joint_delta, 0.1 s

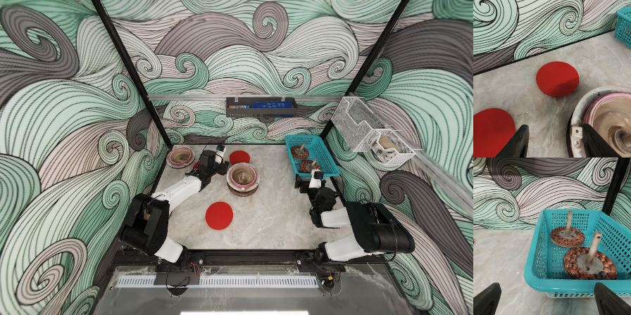R joints -4 91 12 72 -2 -1, 371 -320 138, 99 -3 -11, -3 -100 1, 90. L joints -20 92 57 6 4 3, 440 130 179, 78 -37 -50, -43 -90 0, 56. Camera -55 60 795, 65 0 -76, 0 -100 0

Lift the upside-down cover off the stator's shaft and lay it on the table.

L451518603319481511501
